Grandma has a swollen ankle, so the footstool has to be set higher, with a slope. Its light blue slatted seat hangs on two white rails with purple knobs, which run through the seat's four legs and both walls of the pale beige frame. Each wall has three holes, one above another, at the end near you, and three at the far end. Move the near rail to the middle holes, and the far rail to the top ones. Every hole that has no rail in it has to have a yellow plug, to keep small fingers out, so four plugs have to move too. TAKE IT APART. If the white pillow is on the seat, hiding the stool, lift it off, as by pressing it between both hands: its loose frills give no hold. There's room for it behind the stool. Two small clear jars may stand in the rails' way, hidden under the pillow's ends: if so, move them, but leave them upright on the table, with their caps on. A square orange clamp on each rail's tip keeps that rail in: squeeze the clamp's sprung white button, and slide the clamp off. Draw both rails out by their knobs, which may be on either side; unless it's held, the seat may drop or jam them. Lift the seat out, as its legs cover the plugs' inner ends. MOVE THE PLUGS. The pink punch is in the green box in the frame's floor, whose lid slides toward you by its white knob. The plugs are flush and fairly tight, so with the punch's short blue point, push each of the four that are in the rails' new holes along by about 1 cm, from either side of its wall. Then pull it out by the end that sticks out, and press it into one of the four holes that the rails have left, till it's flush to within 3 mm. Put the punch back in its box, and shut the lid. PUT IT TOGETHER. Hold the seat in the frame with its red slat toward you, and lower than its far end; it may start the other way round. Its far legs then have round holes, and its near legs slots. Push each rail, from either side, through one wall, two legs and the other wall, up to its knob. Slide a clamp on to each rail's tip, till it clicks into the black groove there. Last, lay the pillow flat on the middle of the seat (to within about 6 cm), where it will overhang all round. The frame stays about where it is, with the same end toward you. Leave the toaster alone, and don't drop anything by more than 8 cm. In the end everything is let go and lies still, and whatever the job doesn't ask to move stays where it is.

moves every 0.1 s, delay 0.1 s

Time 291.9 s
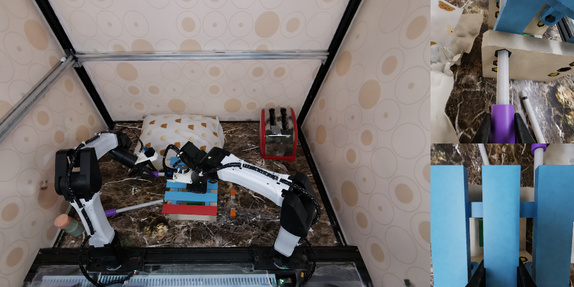C550 R477676343466592520504480598032 L435691364575565485496482402024

L514495500499499496500
L515496500499499496500
L514496500499499495500
L513496499499499495500
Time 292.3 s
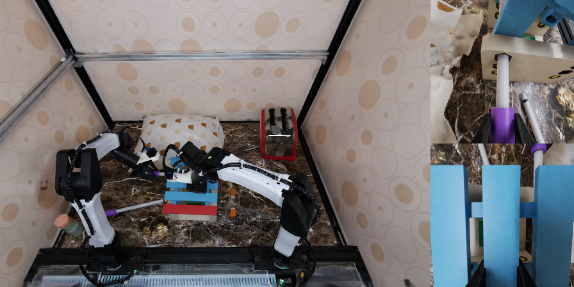C550 R477676343466592521504479598032 L436691364574566485496482402024

L511497499499499496500
L511498499499500497500
L511498499498500497500
L508498499498500496500
